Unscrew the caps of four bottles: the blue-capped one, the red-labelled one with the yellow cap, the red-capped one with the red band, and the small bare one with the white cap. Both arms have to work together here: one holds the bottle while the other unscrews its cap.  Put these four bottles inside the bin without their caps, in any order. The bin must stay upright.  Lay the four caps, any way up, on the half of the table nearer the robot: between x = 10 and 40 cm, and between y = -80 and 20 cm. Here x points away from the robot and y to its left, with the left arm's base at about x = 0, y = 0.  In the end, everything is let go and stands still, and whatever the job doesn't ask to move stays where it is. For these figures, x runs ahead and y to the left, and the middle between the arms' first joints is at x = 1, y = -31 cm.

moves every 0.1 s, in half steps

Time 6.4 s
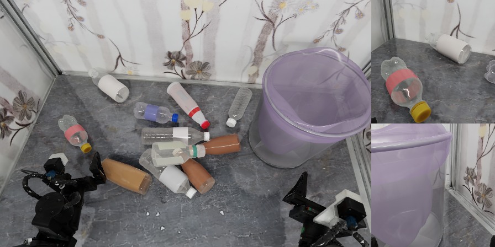C561 R582637286545505589589506455097 L426664316492517598599490510096

R464522520486484502500
R427546543472468503500
R387554568462454505495
R359546581460444505495
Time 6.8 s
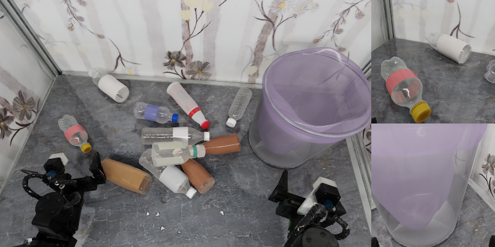C561 R571644292532519593595499468094 L426664316492517598599490510096

R347538583461440507494
R340538580459438507500
R346542579457440507495
R350546578457440507500
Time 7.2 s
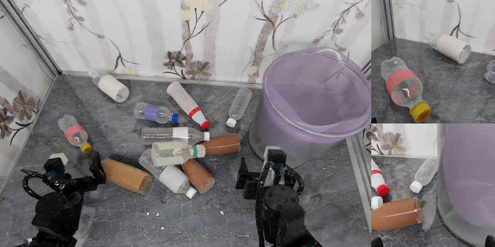C561 R548651307503540592600498498087 L426664316492517598599490510096

R356550576454438505500
R355554572452434506500
R364552575451428508500
R376550575451426512500
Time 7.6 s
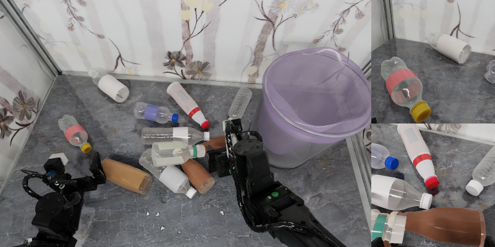C561 R526658323474559576596505529086 L426664316492517598599490510096

R428528623471448513500
R480508670490470513500
R494512638497484510500
R488524586497488504500
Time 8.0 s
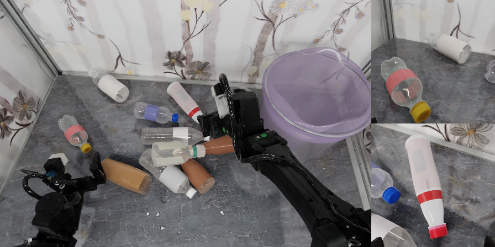C561 R523661349462562569591513540086 L426664316492517598599490510096

R478524521494488501500
R474514499496490500500
R479502494498492502500
R484498498500494502500
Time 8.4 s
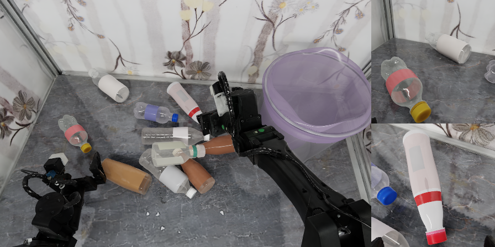C561 R522664350460563566590514541086 L426664316492517598599490510096

R486498500
R486498500
R488498499
R490498501
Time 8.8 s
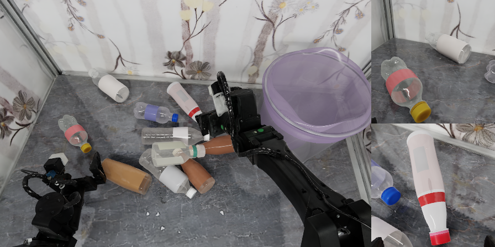C561 R521664350458563566589514543086 L426664316492517598599490510096

R494500503
hold
hold
hold
